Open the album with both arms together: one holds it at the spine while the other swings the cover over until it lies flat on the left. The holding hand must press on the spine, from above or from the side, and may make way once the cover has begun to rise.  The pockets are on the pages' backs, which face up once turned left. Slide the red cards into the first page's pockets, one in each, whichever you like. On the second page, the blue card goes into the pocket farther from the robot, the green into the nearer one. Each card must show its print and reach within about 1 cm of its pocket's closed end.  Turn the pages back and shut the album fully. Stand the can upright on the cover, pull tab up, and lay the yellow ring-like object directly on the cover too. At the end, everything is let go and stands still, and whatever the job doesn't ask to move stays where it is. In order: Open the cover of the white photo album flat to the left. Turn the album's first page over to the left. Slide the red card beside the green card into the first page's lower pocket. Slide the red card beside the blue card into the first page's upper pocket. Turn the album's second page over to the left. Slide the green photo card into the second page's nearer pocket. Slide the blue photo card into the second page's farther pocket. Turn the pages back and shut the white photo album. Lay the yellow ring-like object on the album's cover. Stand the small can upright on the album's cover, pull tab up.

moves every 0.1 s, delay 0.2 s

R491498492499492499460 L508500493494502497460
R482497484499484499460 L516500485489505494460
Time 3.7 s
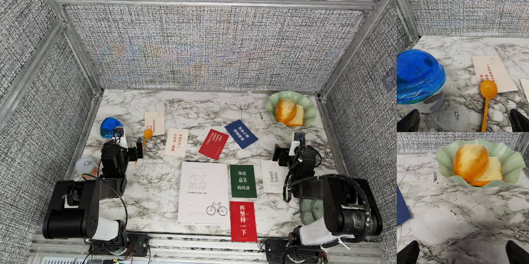C556 R593715380509543590600500490093 L429707384497533594600500504093

R473495477499477499460 L524498480485507491460
R470493474499473498460 L528498479483508489460
R467495474498471498460 L529505477479508488469
R466497472497470498474 L529510473476508487489
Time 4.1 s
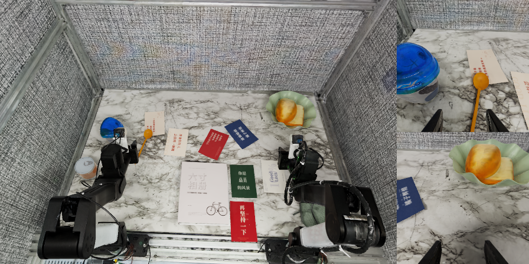C556 R587713376495543590600500506027 L433705379503542591600496499025

R464501470496470498490 L529511471475508487500
R464503467495470498500 L530509471476509487500
R464505466495469498500 L530507470477509487500
R466505466495469498500 L531505469477509487500
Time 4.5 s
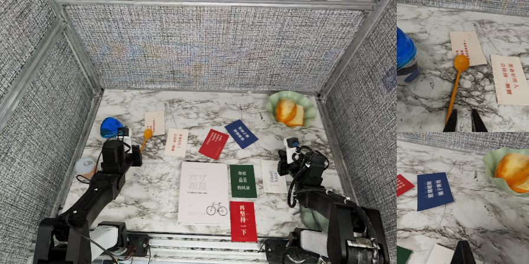C556 R580710370475544586596498529000 L440706373513557581599486494014

R466505466495469499500 L531502469478508487500
R465502467496469499500 L531499470479508487500
R466497470498469499500 L530498470479508487500
R466495470499469499500 L530498470479508487500
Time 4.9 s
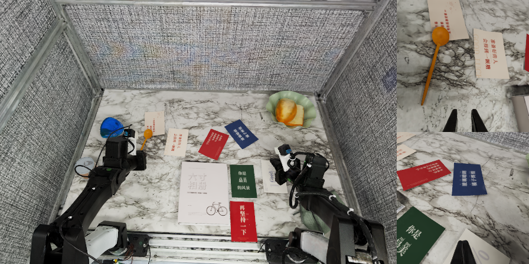C556 R569713360451549571582499557000 L449708364527573563596473490014

R466497469499469500500 L530498470479508487500
R464498467499469500500 L531499469478508487500
R465501466498468500500 L531498468478508487500
R466502466497469500500 L531497469478508487500
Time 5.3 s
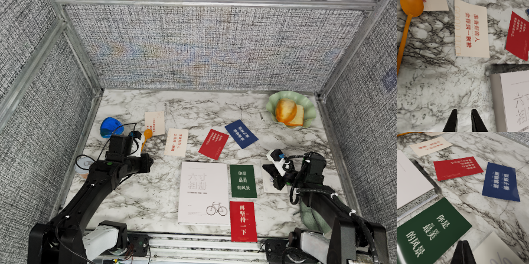C556 R562712354436551558566498575000 L456707357538579548592463489014

R467503466497469501500 L530496469478508487500
R467503464497469501500 L530495469479508487500
R468503465497470501500 L530494469479508486500
R469503466497470502500 L530494469479508486500
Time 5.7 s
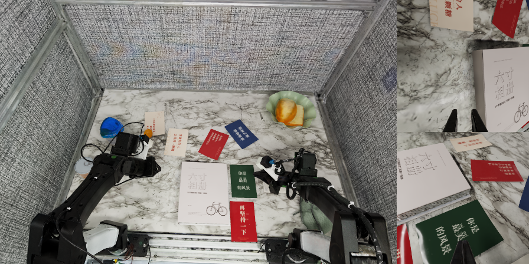C556 R552714347424554536542499591000 L464708349549583528587452491014

R472505469497473502500 L529497472479508487500
R474507472497476502500 L527499475479508487500
R478509478497484503500 L524505480485505490500
R482509485498491503500 L521508486491503492500
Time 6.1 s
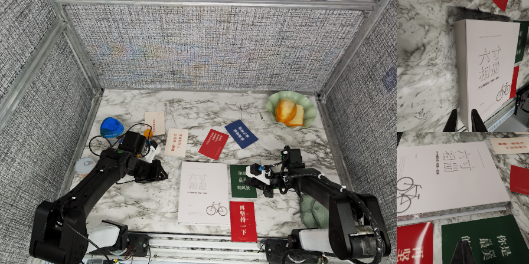C556 R543717339418556512515500599000 L471709341558581507581442495014

R486509490499495504500 L518509489496501495500
R491506492498498504500 L512508492497500496500
R493506493497499503500 L509508496498499497500
R493504495497499503500 L507508498498499497500
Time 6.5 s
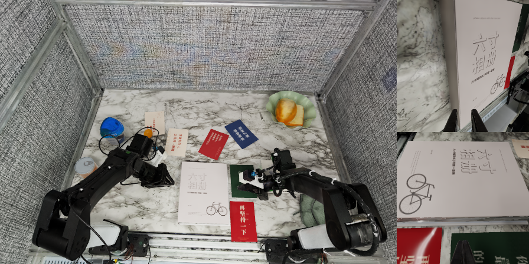C556 R538722336417556504504499600000 L477712337562579497578438497014

R493505493496499503500 L507509497498500498500
R494506493495499502500 L507509497497500498500
R494506492495499502500 L506508497498500498500
R494506493495499502500 L506509497
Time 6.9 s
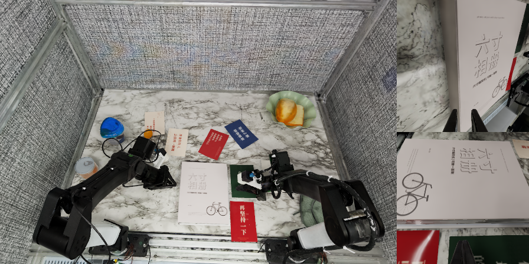C556 R537723336417556505505498600000 L478715337562578498578437498014

R495507492495499502500 L505509496
R496505492495499502500 L505506496
R497503492496499502500 L503503497
R497501492496499501500 L503501497
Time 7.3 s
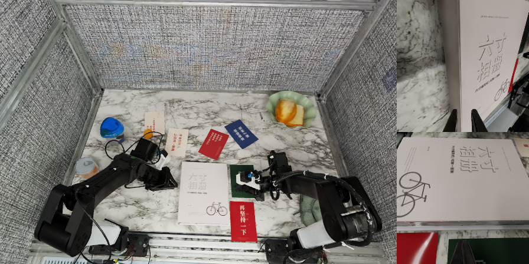C556 R536725337417555504504499600000 L479717337563578498578437498014

R498501491495499501500 L502502496
R498501491495499501500 L502502495497501499500
R498501491495499501500 L502502495497501499500
R498501491496499501500 L502501495
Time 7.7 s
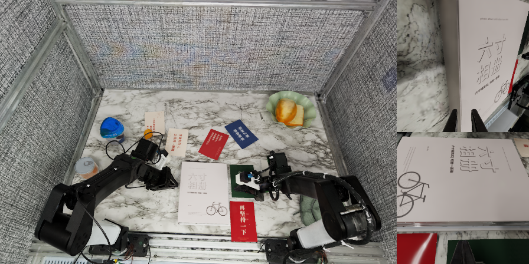C556 R536725337417555504504498600000 L479717338563578499577437498014

R499501492496500501500 L501500495
R499500495497500501500 L501500496
R499499497 L500500497
R499498499 L500500498
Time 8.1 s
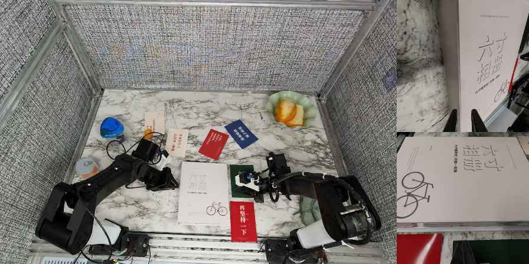C556 R536725335417555503504501600000 L480718337564577497577436498014

hold
hold
hold
hold
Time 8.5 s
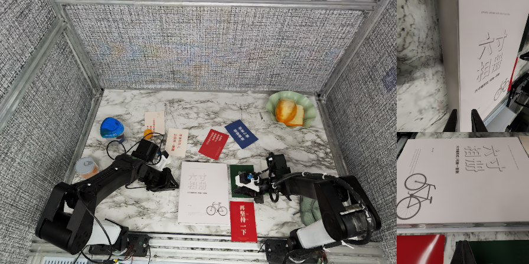C556 R536725334416554502504503600000 L480718336564577497577436498014

R499501501 L500506499
R498503500 L501512498
R497504500 L502514498
R497506501 L504510501
R496507502 L506505506503499499500
R496507503 L503504507504499499500
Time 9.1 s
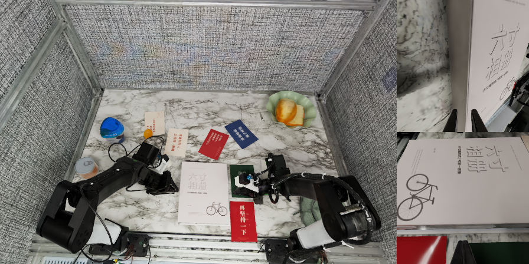C556 R535726333416554501503503600000 L480722334563577494577437500014

R497507503 L500507506503499500500
R498506504 L497508505
R498506504 L496508506
R499506504 L496506506
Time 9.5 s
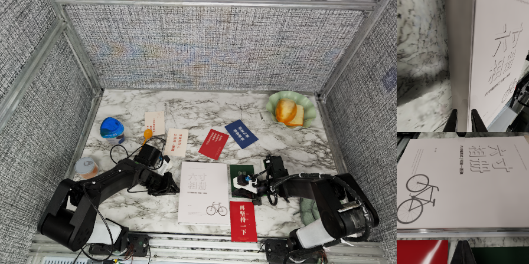C556 R533727333416554501503504600000 L480723334564577494577436500014

R500505504 L497503506503500500500
R501504505 L498501506504500500500
R501504504 L498501506504500500500
R501504504 L498501506503500500500
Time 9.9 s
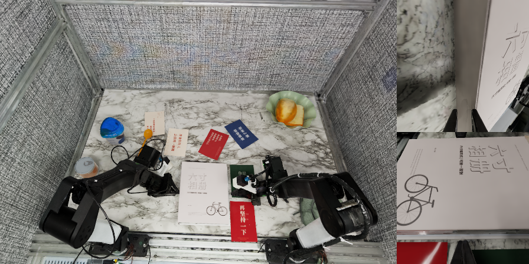C556 R533727333415553501503504600000 L480725334563577494577437500014

R501504503 L498500506503500500500
R501503503 L499500505
R501503502 L500500504
R501502501 L500500502
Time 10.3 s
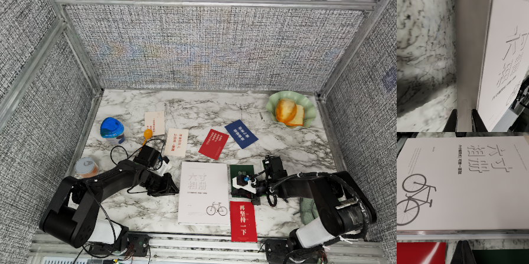C556 R533728334415553501503503600000 L480725334564577495577436500014

hold
hold
hold
hold
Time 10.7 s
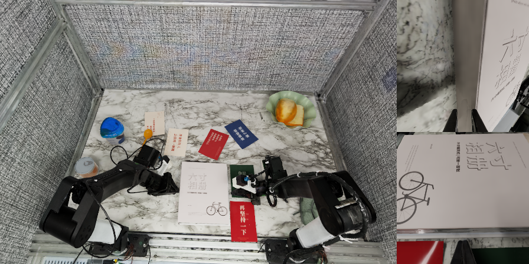C556 R533728334416554502504502600000 L480725335564577496577436498014

R495500500
R490500500
R488500500
R489500502
R494497503
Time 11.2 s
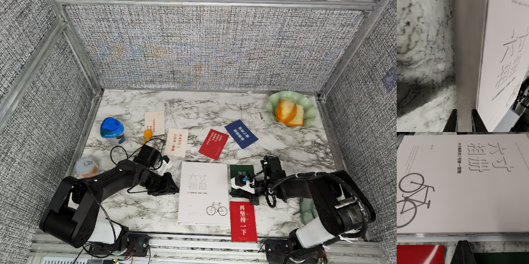C556 R531729333416555501503502600000 L480725335564577496577436498014

R496495504
R497489503
R497484503
R495475503
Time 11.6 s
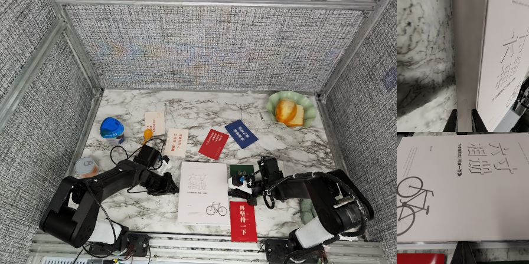C556 R530729333417555501504504600000 L480725335564577496577436498014

R492469503
R487461504
R484458504
R481456503
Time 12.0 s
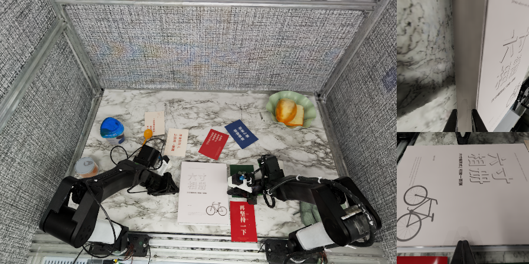C556 R528723333416555502504502600000 L480725335564577496577436498014

R480456502498501498500
R485464502498501497500
R485468502498502497500
R485470501498502497500
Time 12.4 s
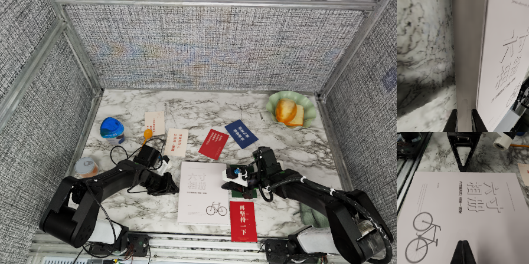C556 R521709334416554501501501600000 L480725335564577496577436498014

R480468500499502497500 L490488500507502497500
R478464503 L480476501515504495500
R476464504 L474464499521506493500
R476466504501503500500 L478458496523509492500
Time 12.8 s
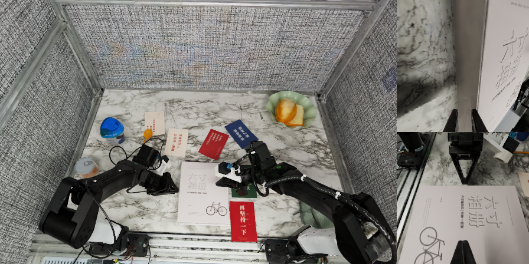C556 R516704334418557499501503600000 L478724336564577499577436497014

R483475504501503500500 L488471491516510494500
R481478505 L492472488514511493500
R478479505 L492467489516512493500
R480481505 L495469492514510493500
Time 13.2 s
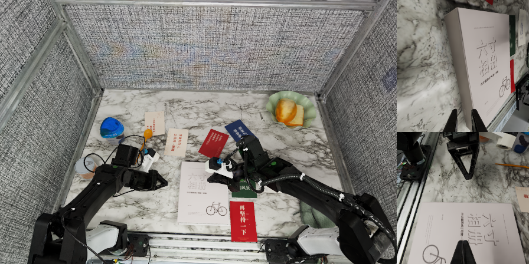C556 R509696334418557500501502600000 L470713338569571514573434481014

R479480506 L495463495517510493500
R480482506501503502500 L497463496517510492500
R478482505501502502500 L496462496517509492500
R483483506502502503500 L499470497514508493500
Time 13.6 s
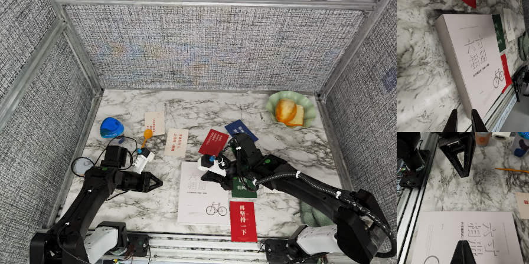C556 R502692334419559500502504600000 L465705336574565519567434467014

R484482507503502503500 L501473496512508494500
R485482508503502504500 L501475496511507494500
R484481508503501504500 L500474498511506494500
R485482507504501504500 L501474499511505495500
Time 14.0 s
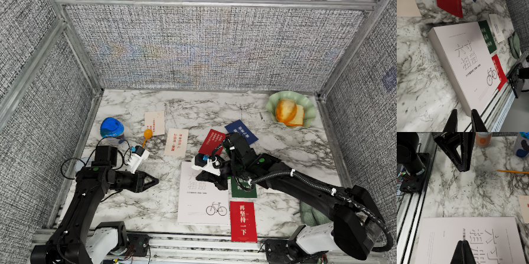C556 R499692334420559499503505600000 L464700335577560522563435458014

R486482507504501504500 L502476499510505495500
R487482507504501504500 L501478499509505495500
R487482508504501504500 L501478500509504495500
R487482508504501504500 L501479500509504495500
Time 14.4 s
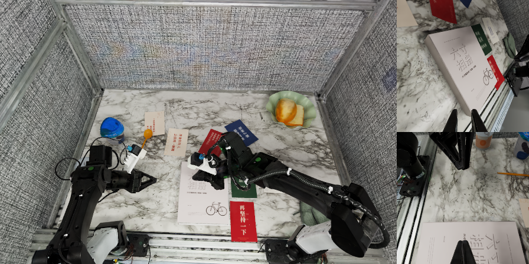C556 R496691334420559499503506600000 L462696335579557524561436452014

R488482507504500504500 L502481500508504496500
R490483506504500504500 L502483500506503496500
R492484506504500504500 L503485500505503496500
R493485505504501504500 L503487501504502496500
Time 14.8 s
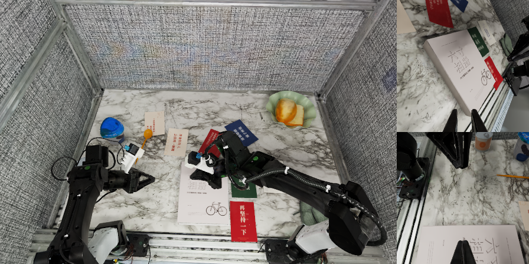C556 R494690334419559499503506600000 L462693334580554525559438448014

R493485506504501504500 L503488501504502497500
R494485506504500504500 L503488502504502497500
R494486506504500504500 L503488502504502497500
R496490504503500503500 L502490502503501497500
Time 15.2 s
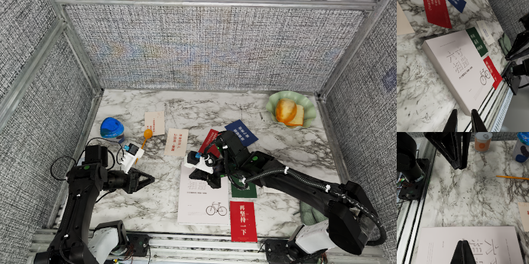C556 R494689334419559500504505600000 L462692334581554525558438447014

R498496502 L502494501502501498500
L501497500
hold
hold
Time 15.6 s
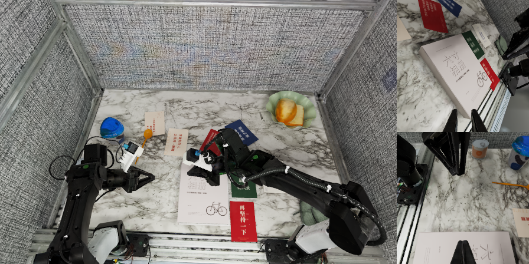C556 R492686336417556502504502600000 L462690335582551526556438445014

hold
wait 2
R513508500 L503505501495498502500
R526517500 L507510502490497504500
R536525499 L509514503486495505500
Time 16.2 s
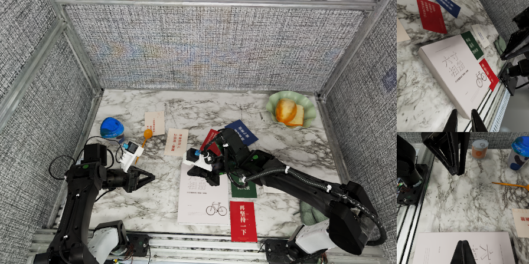C556 R492686336417556502504502600000 L462689335583550526555438445014

R542526498 L508518505483493507500
R540522496500497503500 L506521507482491508500
R538521494501496503500 L505522507481491509500
R537522492501496503500 L505521508482490509500
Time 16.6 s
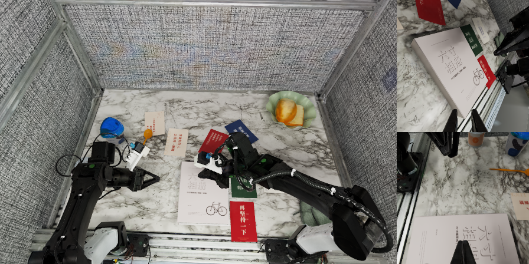C556 R503694337419558504507503600000 L467691334581555519557433452014

R537522492501495503500 L505520509482490509500
R537522491501495504500 L505518510484490509500
R538523491500495504500 L505517510485490509500
R538523489500495503500 L506518510485490510500
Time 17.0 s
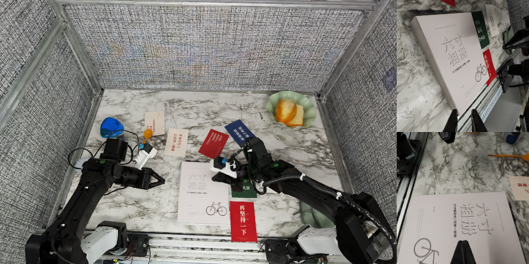C556 R516703337418558505508502600000 L471698334576565509564429470014

R537522489500494503500 L506518509485491510500
R535526486499494503500 L506519509484491510500
R534531484498494503500 L506521509484490510500
R529534481496494502500 L505520508486491509500
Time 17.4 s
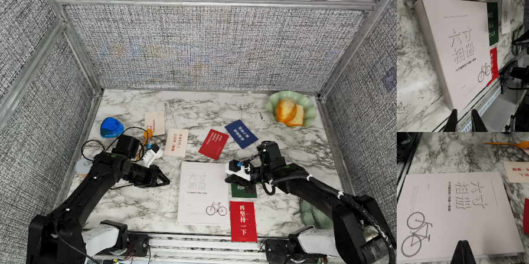C556 R527708339418556507509500600000 L474702334571571502570430483014

R517533481495494502500 L506524507491492507500
R506528481496494503500 L506526507496494505500
R501524483496496503500 L507528506499495504500
R500515487497497504500 L503525503499496504500
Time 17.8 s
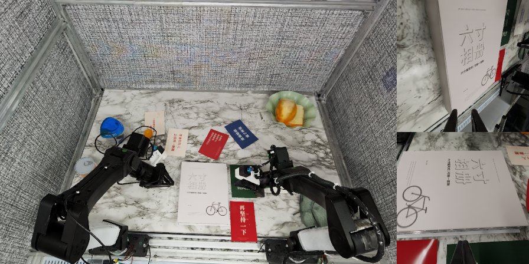C556 R535719337418557505506500600000 L477708336567574495574433496014

R499510489498498504500 L501523503500496504500
R498509490497498504500 L500520504501496504500
R499510488496498503500 L500522502500497504500
R499510487495498502500 L500522500499497504500
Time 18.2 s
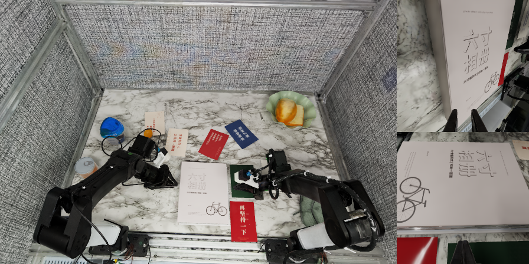C556 R535722337417556505505498600000 L479712336566575495575433497014

R499509486495499502500 L500520500500497504500
R499510485494499502500 L500519500500497504500
R499511485493499502500 L499519500500498504500
R500510486493499502500 L499518501500497504500
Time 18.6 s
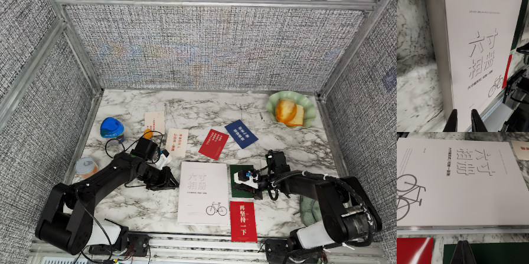C556 R535724338417556506505496600000 L481716336566575495575434497014

R500508485493499502500 L497516500499497504500
R500506484493499502500 L497513499500497504500
R500506484493499502500 L496511499499498504500
R500505484492498501500 L496511498499498504500
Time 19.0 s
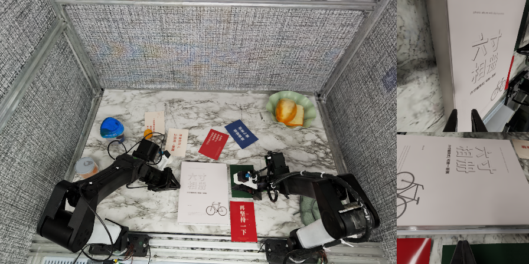C556 R535725338417555506505496600000 L481718337566575496575434497014

R501506484492498501500 L496511498499498504500
R501505485493499501500 L496510498499498504500
R501503488494499501500 L496509498499498503500
R500501493496499501500 L497506499499498502500
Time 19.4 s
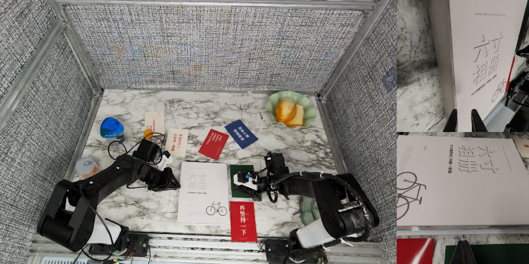C556 R534726336416555504504499600000 L481719337565576496576434497014

R499499498 L498504500
hold
R500499502
R500499502
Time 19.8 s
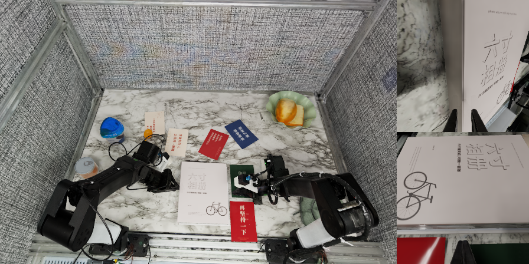C556 R534727334416554501504503600000 L480720336564577497577436499014

R500499502
R500499503
R500499503
R500499503
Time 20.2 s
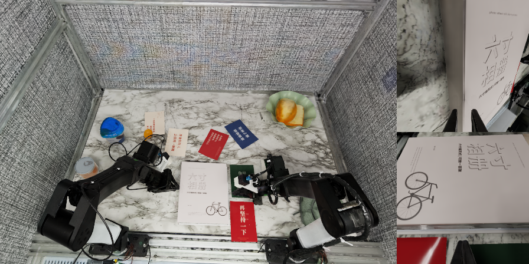C556 R534727333416554501503504600000 L480721337564577497577436499014

R500499503
R500499502
hold
hold
hold
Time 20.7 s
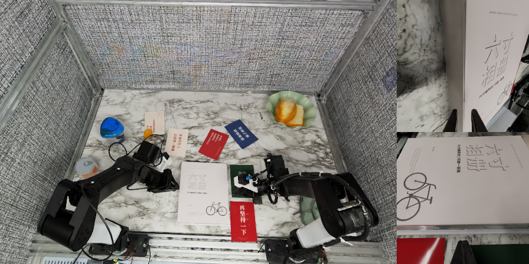C556 R534727334416554501503503600000 L480721336564577497577436499014

R497504500 L502504499
R494509499 L504508498
R493508500 L505510499
R492506499 L506508501
R494504499 L503507503
R496505498 L501507504
